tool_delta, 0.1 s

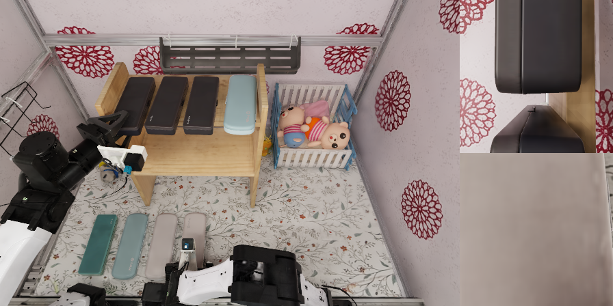R -119 868 261, 1 74 67, 100 -1 0, 91. L -245 437 450, 51 0 86, 0 100 0, 42. Camera 883, 0 77 64, 100 0 0

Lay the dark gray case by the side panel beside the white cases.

R503498496501499501501 L500500500499500500458
